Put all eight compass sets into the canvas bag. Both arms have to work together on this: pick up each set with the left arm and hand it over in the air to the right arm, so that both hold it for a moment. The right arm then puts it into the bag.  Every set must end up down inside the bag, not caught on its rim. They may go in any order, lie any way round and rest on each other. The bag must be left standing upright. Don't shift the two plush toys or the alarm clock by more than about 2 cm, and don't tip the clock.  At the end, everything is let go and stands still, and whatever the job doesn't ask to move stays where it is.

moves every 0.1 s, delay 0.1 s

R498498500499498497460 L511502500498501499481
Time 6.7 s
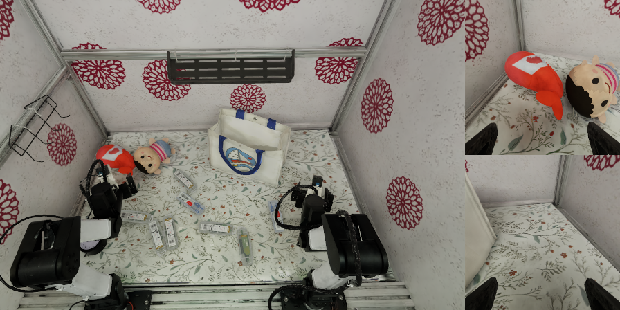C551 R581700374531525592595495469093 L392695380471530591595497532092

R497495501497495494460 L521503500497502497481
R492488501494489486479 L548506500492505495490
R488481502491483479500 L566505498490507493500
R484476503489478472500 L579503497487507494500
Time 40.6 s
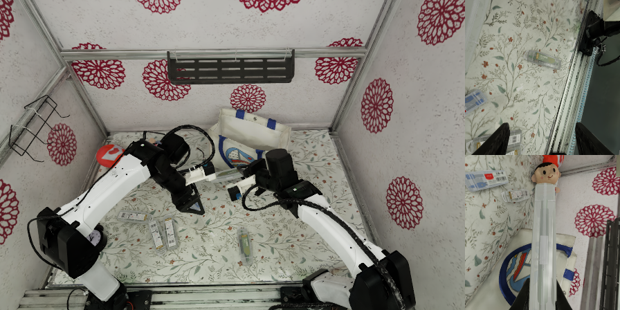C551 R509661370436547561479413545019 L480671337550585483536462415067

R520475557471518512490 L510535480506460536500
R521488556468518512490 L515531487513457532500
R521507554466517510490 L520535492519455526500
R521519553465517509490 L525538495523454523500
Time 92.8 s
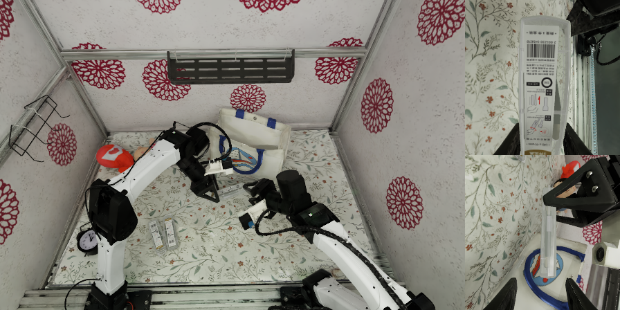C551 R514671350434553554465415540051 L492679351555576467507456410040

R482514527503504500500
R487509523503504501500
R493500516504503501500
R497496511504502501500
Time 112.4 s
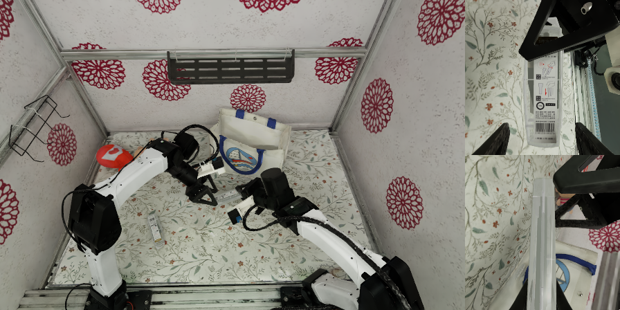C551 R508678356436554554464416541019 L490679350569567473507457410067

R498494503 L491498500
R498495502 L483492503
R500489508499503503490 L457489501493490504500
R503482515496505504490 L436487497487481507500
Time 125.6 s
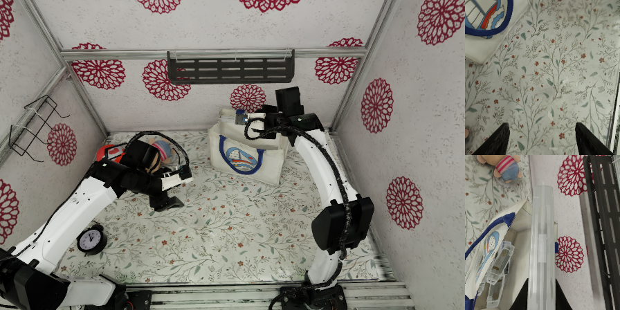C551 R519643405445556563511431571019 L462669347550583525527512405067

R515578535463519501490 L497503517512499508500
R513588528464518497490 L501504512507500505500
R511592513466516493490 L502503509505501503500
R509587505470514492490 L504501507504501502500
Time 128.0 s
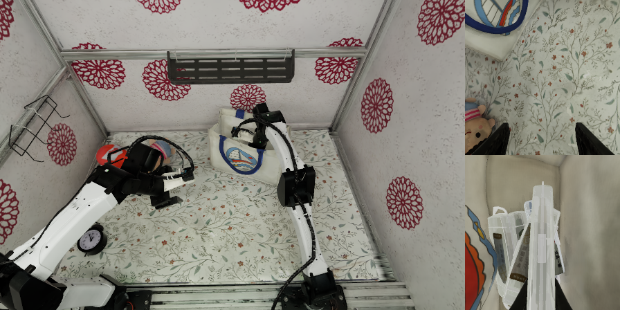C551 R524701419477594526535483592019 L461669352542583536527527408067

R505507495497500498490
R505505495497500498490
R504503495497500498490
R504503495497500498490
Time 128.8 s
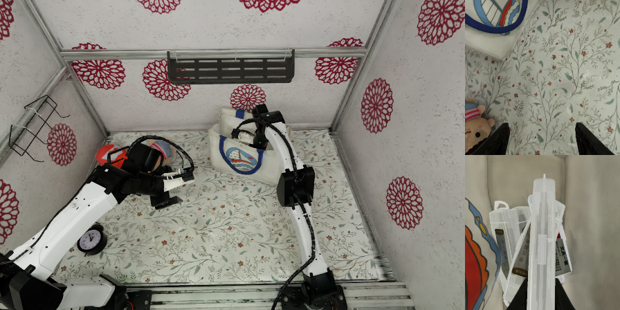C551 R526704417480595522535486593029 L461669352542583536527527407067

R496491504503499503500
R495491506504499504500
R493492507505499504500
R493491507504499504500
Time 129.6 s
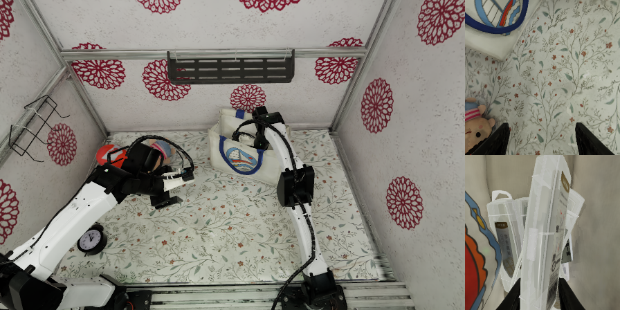C551 R527705416482596520535487593035 L461669352542583536527527408067

R482443512514496517500
R481429515518496519500
R482426515520496519500
R485419516523496516500
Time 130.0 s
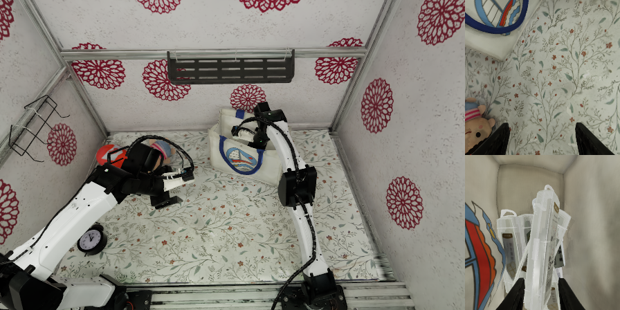C551 R523697418471592525534485593035 L461669352542583536527527408067

R488416515524496514500
R495411508525498510500
R502408501524501508500
R514404483523506503500
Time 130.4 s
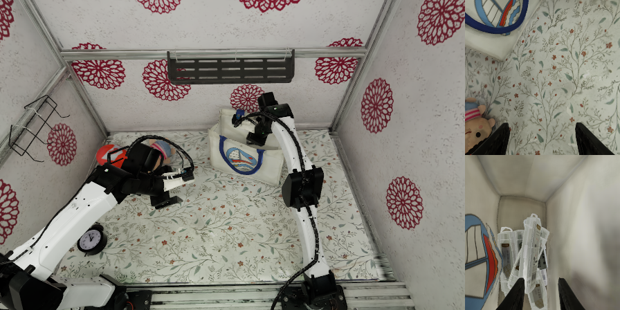C551 R521682420463585537534475591035 L461669352542583536527527408067

R522401473524510500500
R529413464522514497500
R531423466521517496500
R524444478518515497535
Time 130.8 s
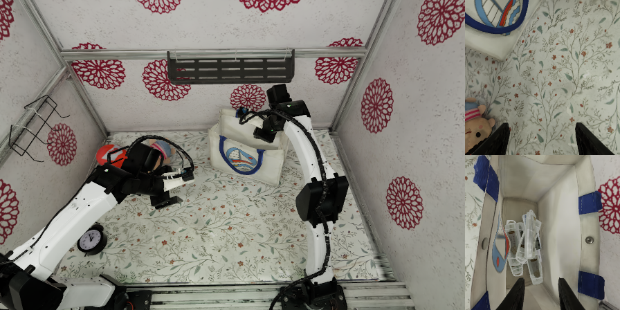C551 R528660408468580551539462584035 L461669352542583536527527408067

R517460490515512498535
R509474501511508500518
R504480505509505501500
R500478505509504502500
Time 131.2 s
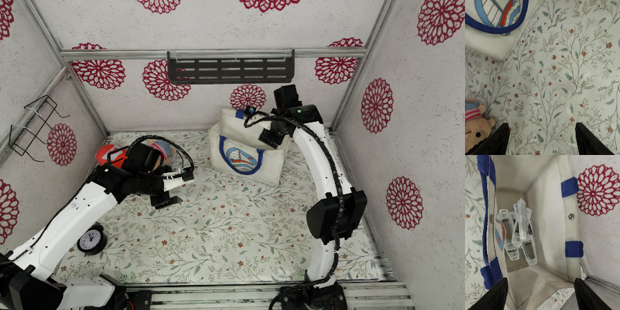C551 R534654402477578559544455577070 L461669352542583536527527408067

R499478505509503503500
R498477504509502503500
R497476504509502503500
R497477502508501503500
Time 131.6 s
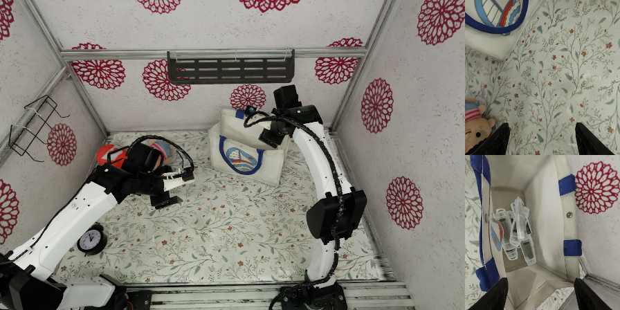C551 R535653403478577560546454576070 L461669352542583536527527408067

R498481501506501502500
R499488501504500502500
R500495501
hold
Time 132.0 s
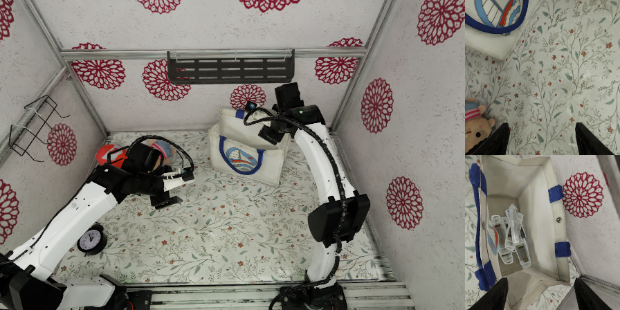C551 R534648403477572565548450572070 L461669352542583536527527408067

hold
hold
hold
hold
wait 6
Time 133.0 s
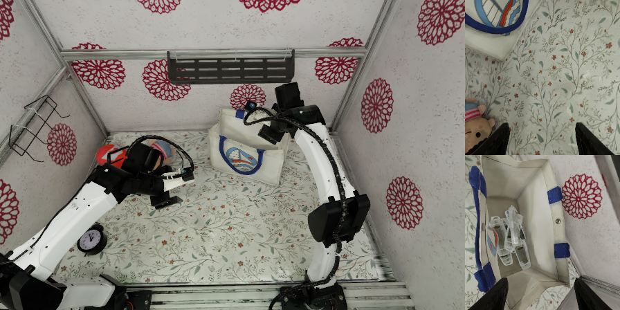C551 R534648403477572565548450572070 L461669352542583536527527408067

hold
hold
hold
hold
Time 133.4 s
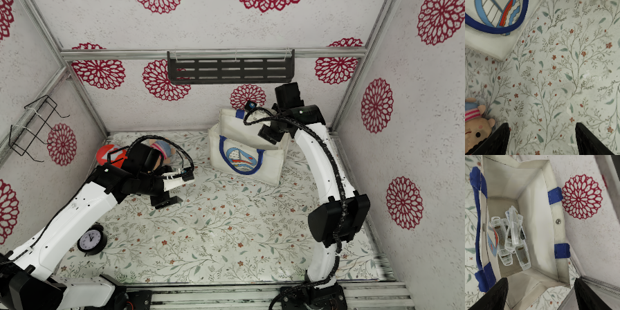C551 R534648403476572565548450572070 L461669352542583536527527408067

done
